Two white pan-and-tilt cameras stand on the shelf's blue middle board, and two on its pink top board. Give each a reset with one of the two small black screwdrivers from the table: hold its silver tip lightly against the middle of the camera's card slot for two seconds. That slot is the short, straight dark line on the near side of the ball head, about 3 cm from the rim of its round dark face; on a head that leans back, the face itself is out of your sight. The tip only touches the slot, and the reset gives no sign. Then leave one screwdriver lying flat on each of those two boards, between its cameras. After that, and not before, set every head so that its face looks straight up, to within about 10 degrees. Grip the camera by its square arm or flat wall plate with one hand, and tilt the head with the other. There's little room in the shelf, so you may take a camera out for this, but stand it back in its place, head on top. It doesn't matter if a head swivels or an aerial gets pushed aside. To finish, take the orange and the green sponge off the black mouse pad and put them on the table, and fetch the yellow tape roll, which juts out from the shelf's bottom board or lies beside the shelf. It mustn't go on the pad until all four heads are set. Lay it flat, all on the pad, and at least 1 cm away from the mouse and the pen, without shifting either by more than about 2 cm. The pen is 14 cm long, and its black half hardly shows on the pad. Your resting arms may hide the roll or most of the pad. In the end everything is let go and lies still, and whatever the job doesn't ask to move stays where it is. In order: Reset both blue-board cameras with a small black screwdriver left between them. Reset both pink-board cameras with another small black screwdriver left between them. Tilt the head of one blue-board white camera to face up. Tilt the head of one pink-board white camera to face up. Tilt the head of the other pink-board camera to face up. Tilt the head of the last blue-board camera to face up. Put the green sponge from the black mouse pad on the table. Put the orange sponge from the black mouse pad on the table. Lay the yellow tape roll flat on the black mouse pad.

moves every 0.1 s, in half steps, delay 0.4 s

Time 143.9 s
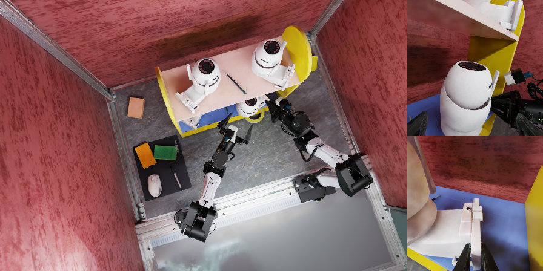C581 R569786337436518575576498565009 L536758310549484586585485449091

L501508503
L501508503
L501508503
L501508503
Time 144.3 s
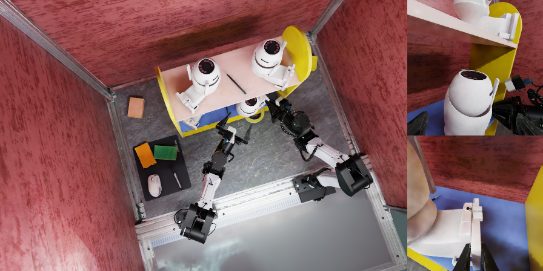C581 R569786337436518575576498565009 L535755310547480586586487450091

L501508503
L502508501
L502508501
L502508501
L502506501
L502506501
R503492499498500499491 L484518487485490494500
R503484499496500498491 L467532472474482489500
R512470507498508499491 L450538458466474482500
R522454518504518502491 L445526451465468477500
R527456521508530502491 L446526453463468476500
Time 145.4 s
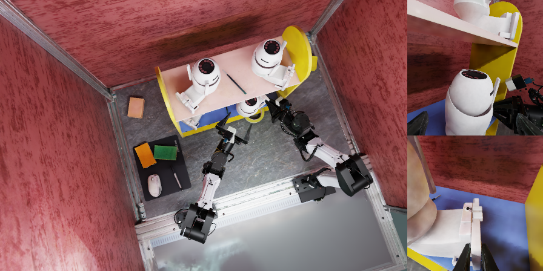C581 R569785337436518575576499565009 L534755310547481586586488451091

R531458523512542502491 L445538455460466477500
R532458521514552503491 L440552455456466477500
R536458521514560503491 L441560453453466478500
R542460522514566503491 L442562451453466478500
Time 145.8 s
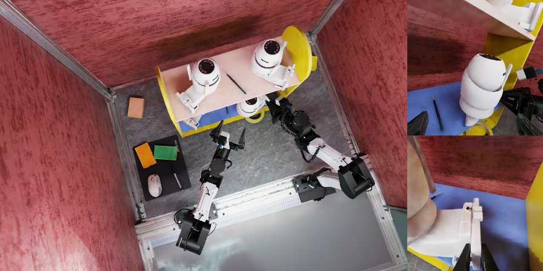C581 R570785336438523575577501564010 L527761304535492593590476464091

R549460523514568503491 L440562450453464478500
R554460526514572503491 L440568450450464478500
R556460527514574503491 L439570448450464478500
R557462530517576502491 L438566450452464479500
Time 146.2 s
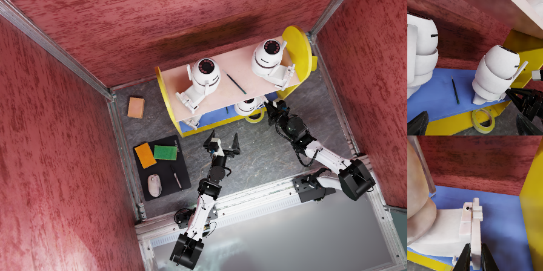C581 R568785335449525582585500553010 L518765296519506598591462485091

R561462530517578502491 L439554452455466478500
R564464529517580502491 L436542458458464478500
R567464526518580500491 L435534461458464478500
R566462526518578500491 L432538462458462478500
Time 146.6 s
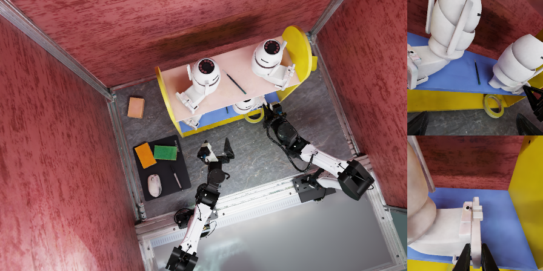C581 R567785332465526590593498536010 L509773289504526597588453509091

R559462525519572499491 L434542463456464477500
R558460524520566497491 L437546465454466476500
R552460521520560497491 L443548467454470476500
R545456522519552499491 L445546471455472474500
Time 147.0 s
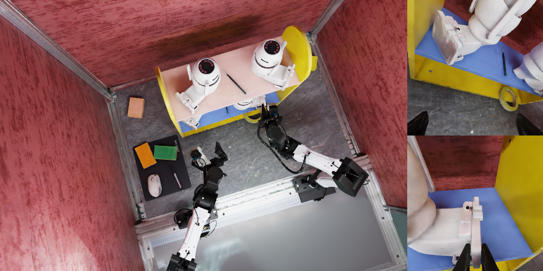C581 R566785331486526596599497516010 L500781283492546589579449533091

R537452524519544499491 L448544475455472474500
R535454523519538499491 L448540479457472475500
R534454520521530500491 L448538482457472475500
R533456519521526500491 L448536484458472476500
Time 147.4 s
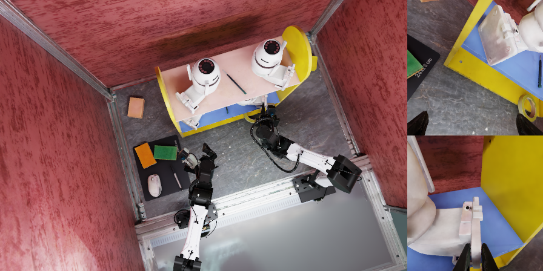C581 R567785332504525597600497497010 L488788279481565574566452558091

R533456519521524500491 L447534485458470476500
R533456519521524500491 L447532488458470476500
R533456519521524500491 L447530485458470476500
R531456519520524501491 L448530484458470476500
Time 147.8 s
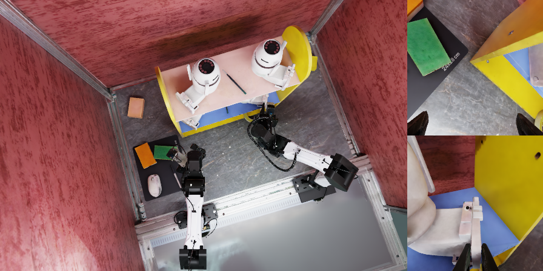C581 R567785332511525596599496490010 L477795277478581555549461578091

R529458518517522502491 L447532481457470475500
R525460513515518506491 L452530479456470477500
R514462507513514509491 L458528478458472478500
R502466501511508513491 L476520474465478481500
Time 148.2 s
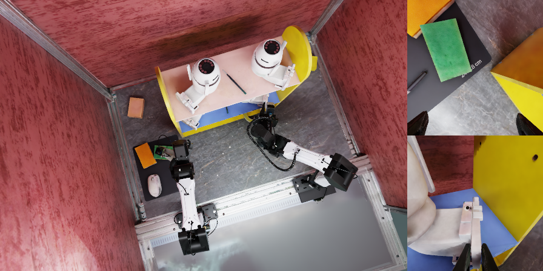C581 R568785333513524596599494488010 L466801278479592534532473591091

R488470498510502515491 L484514475472482485500
R483476498509498516491 L489508478477484488500
R485482499506496514491 L488504485481486488500
R487488500504496514491 L490504485483488489500
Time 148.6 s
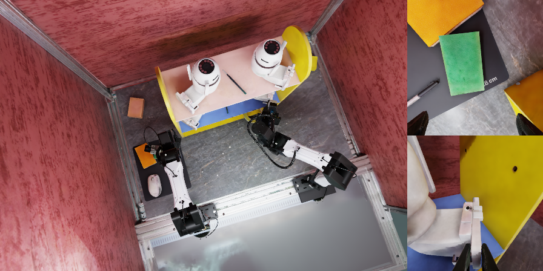C581 R573783335523519595597489479010 L456806279484598515516488598091

R489490499503496511491 L494504486484490492500
R490492497503496508491 L497504485484490492500
R492494498502496505491 L499504486484490492500
R494496499 L494504486484490492500
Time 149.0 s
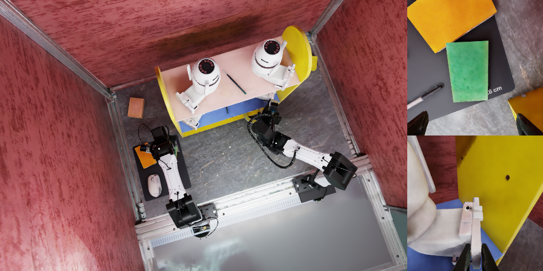C581 R573781335524517595597492477010 L452808279487599507509494599091

L498502483486492493500
L503500481488494493500
L508498480488494493500
L510496481488496493500
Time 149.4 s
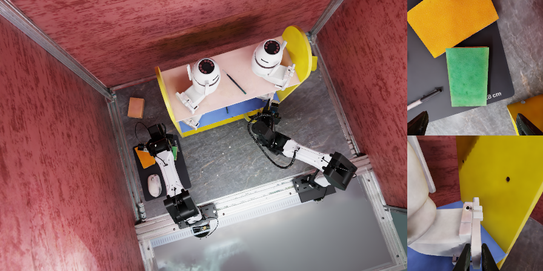C581 R572780335523516596597496477010 L449809280489599504506497600091

L510496481489496494500
L510498481489496494500
L510500481489496494500
L507500486491496495500
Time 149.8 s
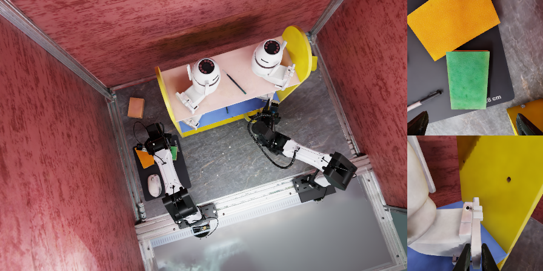C581 R572780335523516596597497478010 L448810281489599503505498600091

R503498499 L506500489495498497500
L504500493
hold
hold
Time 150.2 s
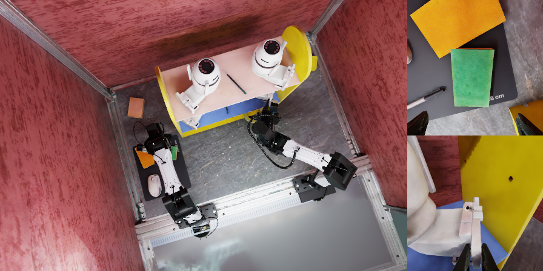C581 R572780335522517596598497478010 L449809279491600500504501600091

hold
hold
hold
hold
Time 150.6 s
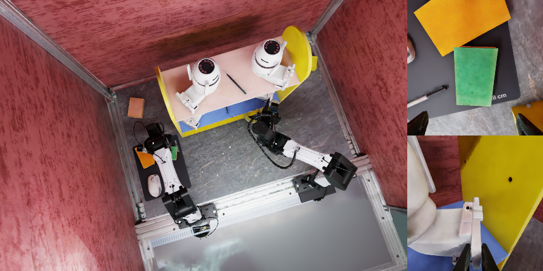C581 R572780335522517596598497478010 L449809278491600498503502600091

R502508501 L494516511506500501500
R500514500501500503491 L488530523512500504500
R500522500 L491554518507500504500
R500532500 L492570511
R501544498498500499491 L493576505502500501500
R502552496496500495491 L492574503500500500500
R501548498497500494491 L490562506
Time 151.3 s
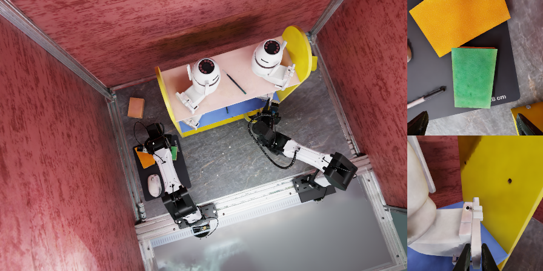C581 R572779335522516596598498478010 L449811279491600500503501600091

R498544499495500493491 L490552506502502501500
R497540501495500493491 L494544503500502500500
R497538501495500493491 L496540498498502499500
R496538500495500493491 L499530497
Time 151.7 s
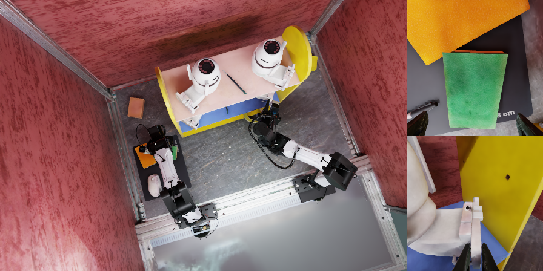C581 R572781335521516596598500478010 L449821278492600499502501600091

R497538501495500493491 L499522497
R498534499495500493529 L498516499
R501522498497500496529 L498514499
R501512498497500496523 L499514497
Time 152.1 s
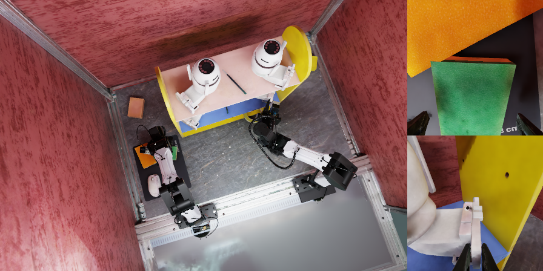C581 R572781335521516596598500479010 L448827278492600499502501600091

R505520496493500487500 L500514496
R506524497491500484500 L500512496
R505524496491500484500 L500508496
R505522496491500486500
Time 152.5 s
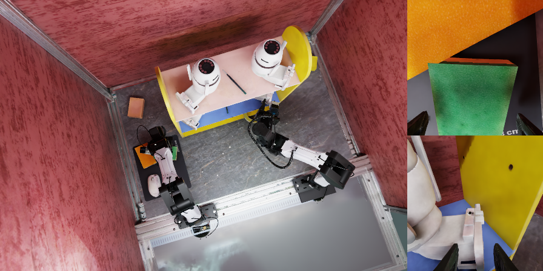C581 R571783336521515597598503478037 L448827279492600499502501600091

R504518497494500490500
R503512499497500494500
R502506501 L500500500500500500467
L500500500498500499467
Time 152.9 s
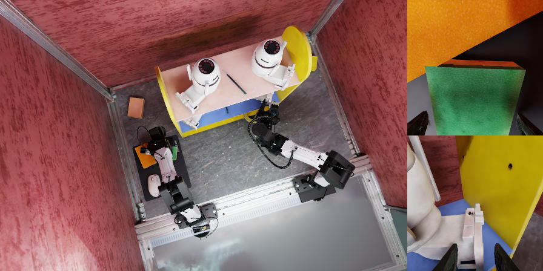C581 R571784335522515596598501478038 L448829278492600498503502600091

L500500500500500500482
hold
hold
hold
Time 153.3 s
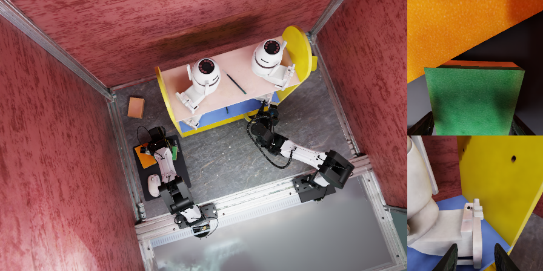C581 R572785335522517596598498478038 L448829278492600499503502600068

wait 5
R488492485501496503500 L507482486493500496500
R478486468501492503500 L515464472488500493500
R463482451500474504500 L513430480491500495500
R457476441499460506500 L508402493498502499500
R507490436495454504500 L538384488505512503500
R547500432493454505500 L575382474507522504500
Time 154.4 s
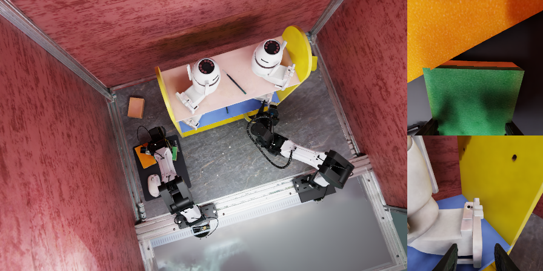C581 R571786334521517596598497479038 L448829278493600497503503600059

R590534423482458495500 L613402458507530504500
R602556423475460487500 L632424452505536503500
R609548431472462490500 L639462467506542501500
R616540439468462492500 L642486489508544502500
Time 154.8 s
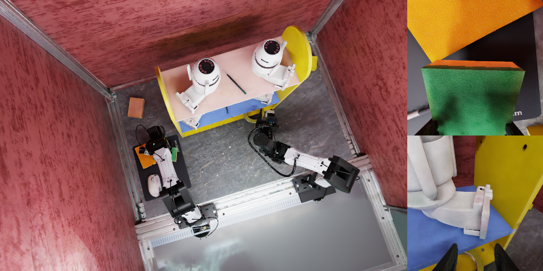C581 R571788325506520598600493495038 L451818276493600496505504600059

R606492466478470504500 L640520513506546501500
R596462485485476510500 L634542530506544501500
R575456499488480505500 L605556537507534499500
R557460503489480503500 L582568537506524501500
